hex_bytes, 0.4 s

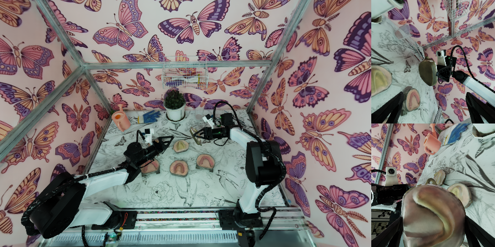R 65 640 438, -94 32 11, 33 82 47, 89. L -90 591 372, 78 5 63, 27 -93 -27, 95. Camera 798, -1 77 64, 100 1 0

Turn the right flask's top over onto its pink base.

7EC73E8928C49C0A0D5E37328A890A7187C771E000
